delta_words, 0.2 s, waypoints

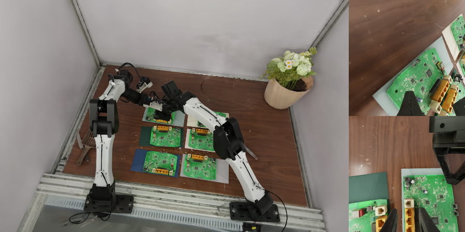R -77 892 572, -58 80 14, 19 -4 98, 29. L -117 917 658, 72 70 3, 58 -57 -58, 2. Camera 959, 1 84 54, 100 -2 0

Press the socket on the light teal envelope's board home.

R left 9 down 10 away 4 tipaway 1 tipleft 1 open 1 L right 2 down 9 away 2 tipnear 1 cw 1 tipright 1 open 1
